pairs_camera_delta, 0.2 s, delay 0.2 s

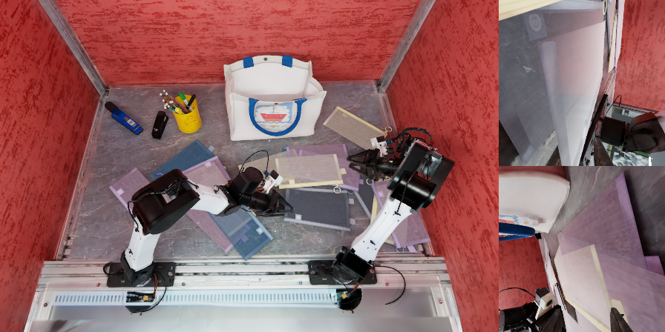R 352 -12 1045, -81 -12 57, 41 58 70, 39. L 125 144 983, 90 33 28, 40 -36 -84, 22. Camera 982, -1 -47 -88

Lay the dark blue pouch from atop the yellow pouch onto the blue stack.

R: position x=-2 y=-4 z=-4 rotation rx=+1.6 ry=-1.7 rz=+1.4 grip=+1 | L: position x=-6 y=+5 z=+11 rotation rx=+0.1 ry=-1.0 rz=+0.1 grip=+1
